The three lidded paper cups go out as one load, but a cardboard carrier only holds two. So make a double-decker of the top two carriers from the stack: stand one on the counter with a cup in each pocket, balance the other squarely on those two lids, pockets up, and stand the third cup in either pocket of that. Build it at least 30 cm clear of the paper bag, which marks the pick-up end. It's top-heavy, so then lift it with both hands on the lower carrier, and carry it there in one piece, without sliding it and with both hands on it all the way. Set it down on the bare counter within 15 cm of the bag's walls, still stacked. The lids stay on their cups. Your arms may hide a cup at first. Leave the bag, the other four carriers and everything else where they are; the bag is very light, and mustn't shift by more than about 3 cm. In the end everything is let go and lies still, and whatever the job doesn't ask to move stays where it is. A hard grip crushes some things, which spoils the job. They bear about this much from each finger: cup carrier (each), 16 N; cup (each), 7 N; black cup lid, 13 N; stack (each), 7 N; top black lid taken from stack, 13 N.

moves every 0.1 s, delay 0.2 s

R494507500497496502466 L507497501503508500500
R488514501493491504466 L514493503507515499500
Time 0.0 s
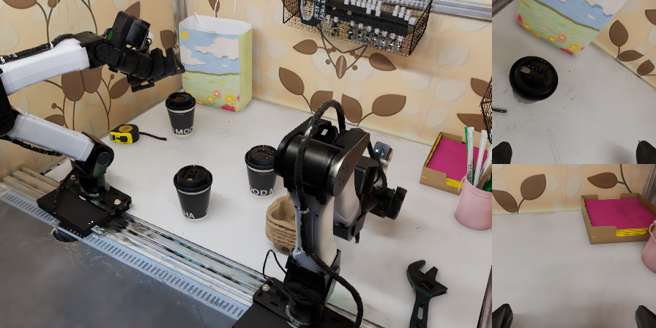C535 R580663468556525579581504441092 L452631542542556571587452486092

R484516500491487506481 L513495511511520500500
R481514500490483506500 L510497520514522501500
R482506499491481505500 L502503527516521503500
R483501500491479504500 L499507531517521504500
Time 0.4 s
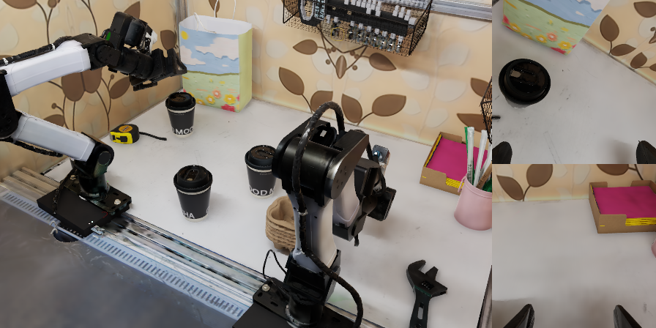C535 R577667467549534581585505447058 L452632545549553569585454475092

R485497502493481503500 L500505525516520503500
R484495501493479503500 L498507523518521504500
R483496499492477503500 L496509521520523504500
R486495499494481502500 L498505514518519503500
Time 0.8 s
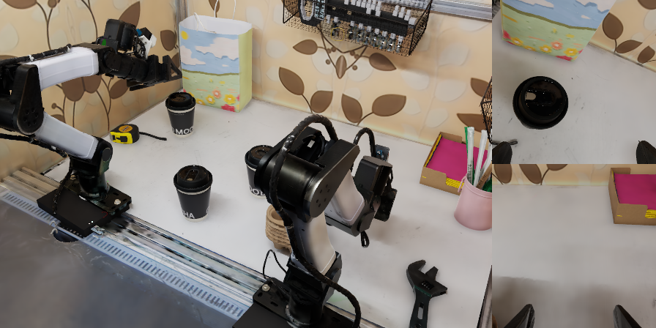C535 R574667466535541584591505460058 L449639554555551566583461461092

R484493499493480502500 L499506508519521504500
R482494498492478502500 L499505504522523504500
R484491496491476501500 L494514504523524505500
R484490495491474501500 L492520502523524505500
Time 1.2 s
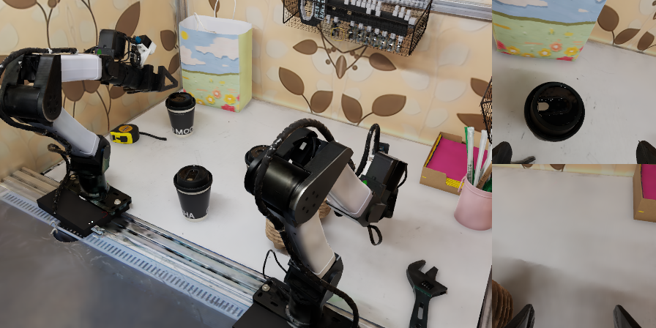C535 R572666465520549585596506474058 L445645558563546562577470444092

R480493494490473501500 L495519500524526505500
R478497492489472502500 L495517499525526504500
R477497491488472502500 L494518499524525503500
R477496490488473502500 L493520499522523503500
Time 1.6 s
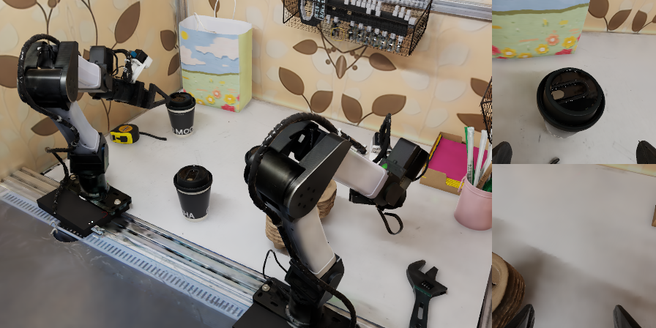C535 R571662465503556583600503494058 L440656559572542556567481428092

R476494489489473502500 L494518499518519501500
R475493488489473502500 L494516499515516500500
R473492486489474501500 L496508500512512499500
R471490486489474501500 L498502501510509499500
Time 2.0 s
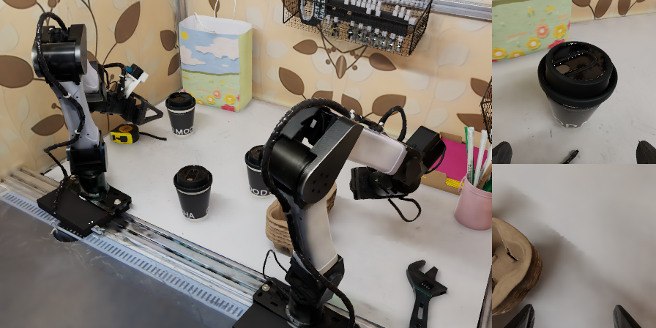C535 R569660463486566574598502517058 L436666560579538548555491417092

R470489485489474500500 L500494502509506498500
R470489485488474499500 L501491503507505498500
R470490483488474498500 L501491503505503498500
R471490482488475498500 L501492502504503498500
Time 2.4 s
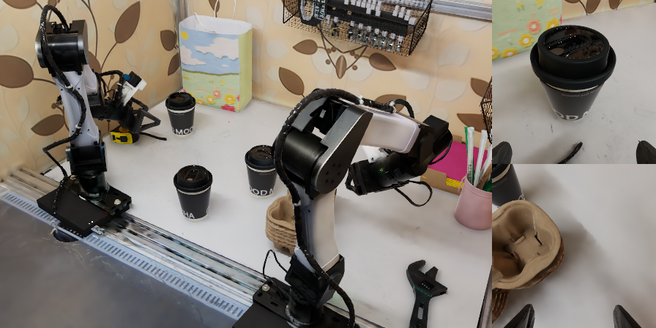C535 R564656462473573563592501539058 L436669559581536546551495414092

R471490481487475497500 L501493502503502497500
R472490482487475497500 L501493502503502497500
R473490482487475496500 L500494502502502498500
R474490481488476496500 L500496501
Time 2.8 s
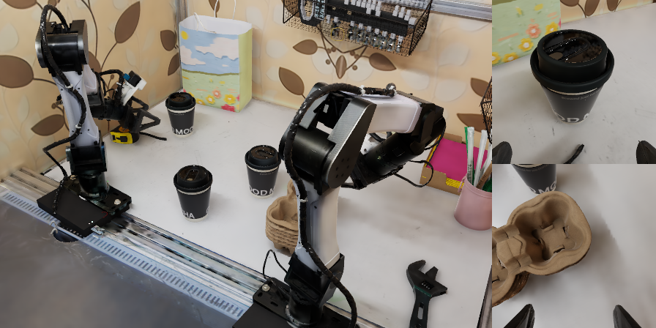C535 R559652460465580549580499560058 L436668559582534546550497413092

R475490482489478496500 L500498500
R477490484490480496500 L501501498
R480491486492484497500 L500502498
R483493487493487499500 L500502498
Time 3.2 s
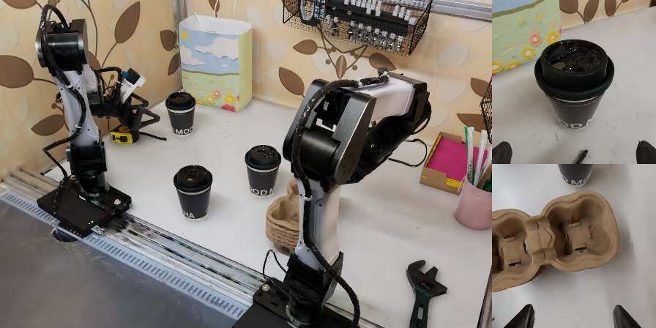C535 R553649458463586534565498576058 L436666560583532545548499412092

R485494488494489500500 L500502499
R485492490494489499500
R486492491495490500500
R487493491495491500500
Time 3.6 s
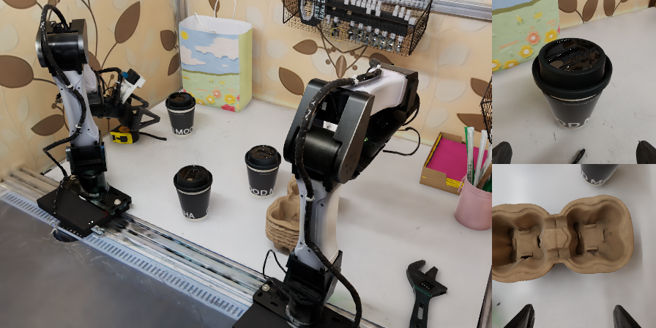C535 R551648457464589528556498583058 L436666560583532545548497412092

R488495490495492501500
R490496491495494502500
R491496492496496502500
R493496492496497503500
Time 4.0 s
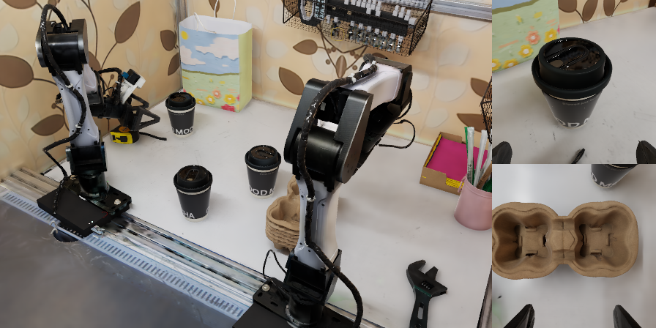C535 R549647457464590524551497586058 L436667560583533545548497412092

R492496493496497503500
R492496493496498503500
R492496493497498503500
R493497493497498503500
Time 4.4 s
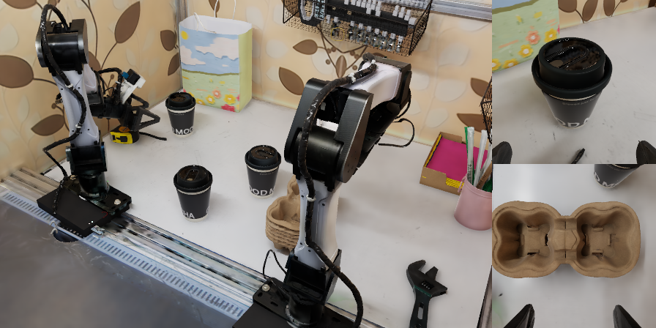C535 R549646457464591523550498587058 L436667560583533545548497412092

R495498495498499502500
R497499498
R498499499
hold
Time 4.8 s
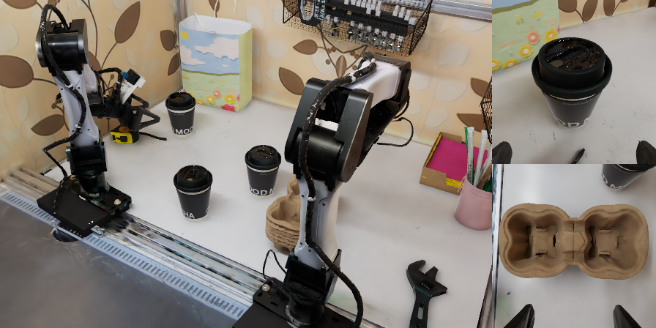C535 R547646455462590520549501587058 L436667560583533545548497412092

hold
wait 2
R502505511504503499500
R504510521507505497500
R497523524506505497500
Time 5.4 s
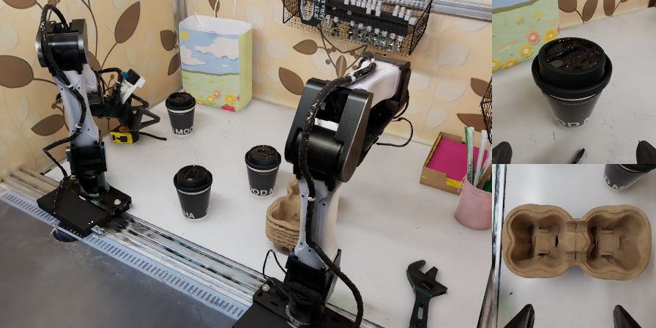C535 R547646455462590520548501587058 L436667560583533545548497412092

R489534522505505499500
R488532517503505500500
R488530514503504500500
R489525512503503500500
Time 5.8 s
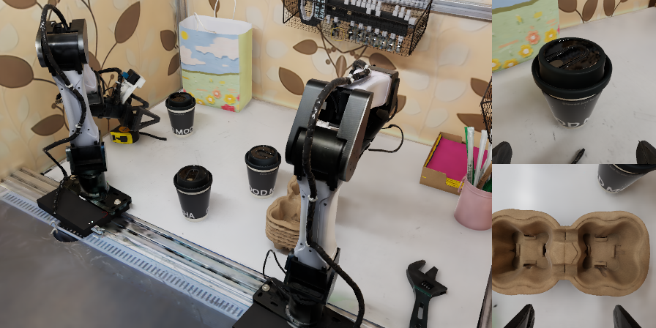C535 R543655460463591521549499587058 L436667560583533545548497412092

R487526508
R489522506501502500500
R492519506
R494515505501503500500
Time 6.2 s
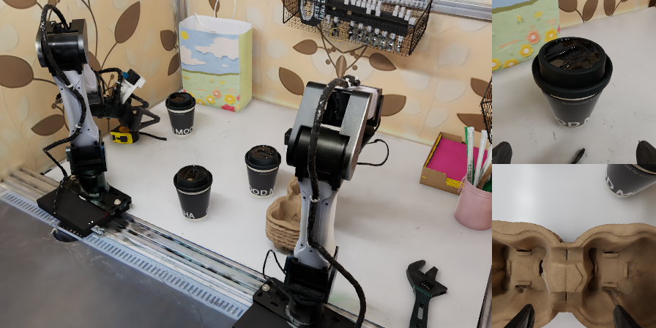C535 R539663461463590521548500588058 L436667560583533545548497413092

R496515503500503501500
R496513502
R496513502
R495514501499502501500
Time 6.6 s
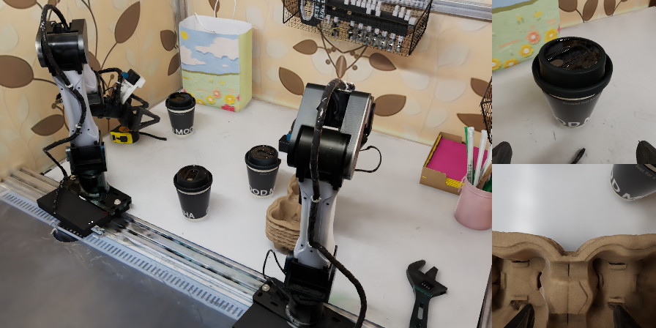C535 R537666462463590521548499588058 L436667560583533545548497413092

R496514500
R496513500
R497511500
R498508501
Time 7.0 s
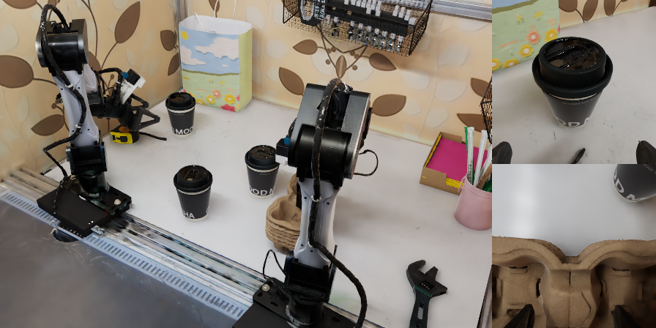C535 R536668462463590521548500588058 L436667560583533545548497413092

R500506501
R500506500
R500506500
R500506499
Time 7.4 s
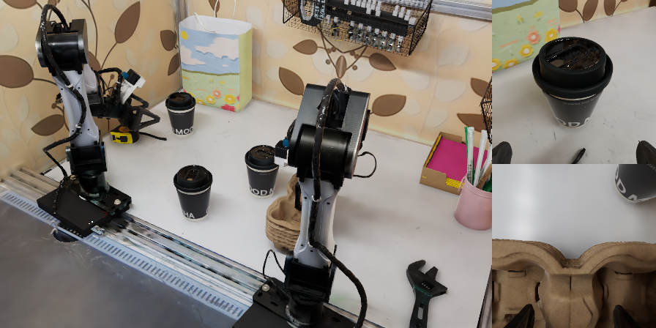C535 R535669462463590521548499588058 L436667560583533545548497413092

R500505499
R500503500
hold
hold
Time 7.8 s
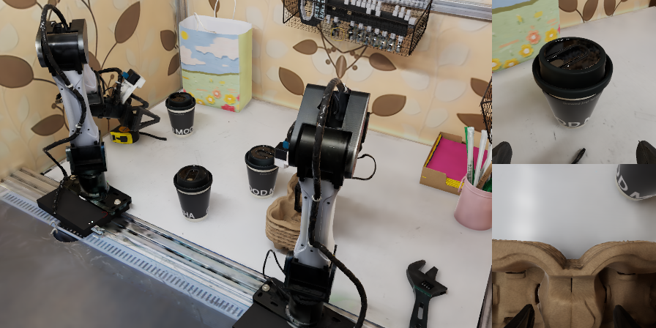C535 R535670462463590521549500587058 L436667560583533545548497413092

hold
hold
hold
R499500499499500500474
R500500499499500500474
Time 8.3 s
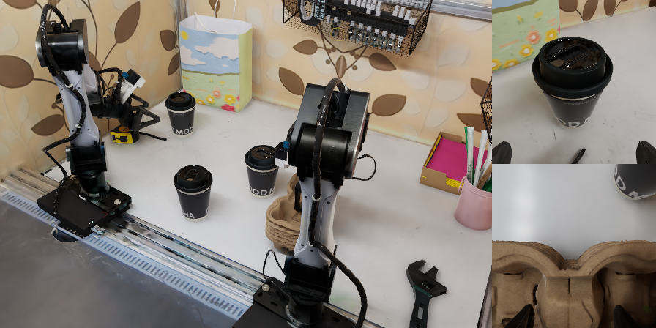C535 R535670462463590521550500587058 L436667560583533545548497413092

R500500499499500500486
hold
hold
hold
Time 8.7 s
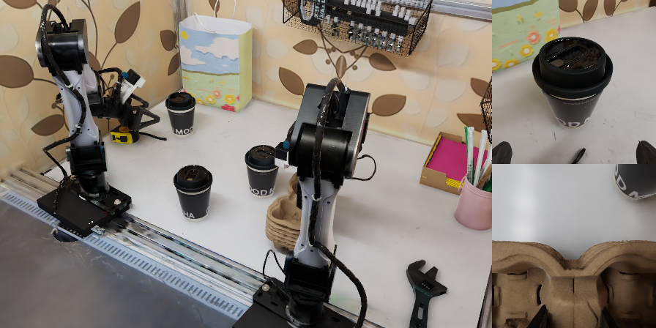C535 R535670462463590521550500587034 L436667560583533545548497413092

R500502499
R500504499
R500505499
R500505499
R500503499
R500500499
R500489499
R500478499
R500464499
R500454501
R500457500
R499465496
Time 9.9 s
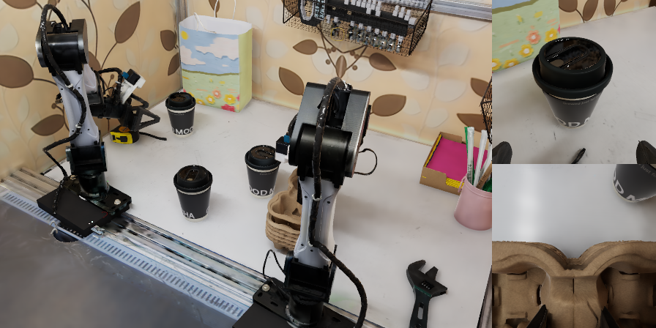C535 R536664463462590520550502587034 L436667560583533545548497413092

R498479494
R498487494
R499490497
R500490500
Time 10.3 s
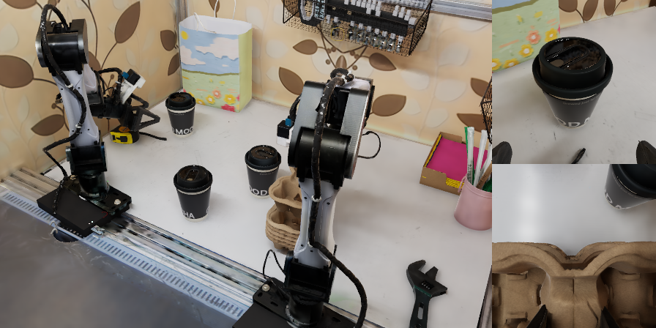C535 R535658462462590518550503587034 L436667560583533545548497413092

R500490501503499499500
R501490502504499499500
R501491502504499499500
R500493501503500499500
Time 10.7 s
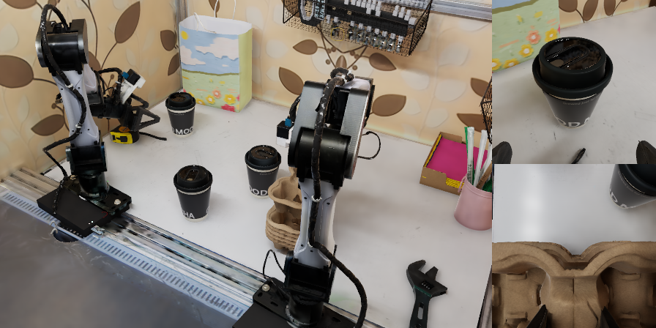C535 R535657462462590518550504587034 L436667560583533545548497413092

R500497501
hold
hold
hold
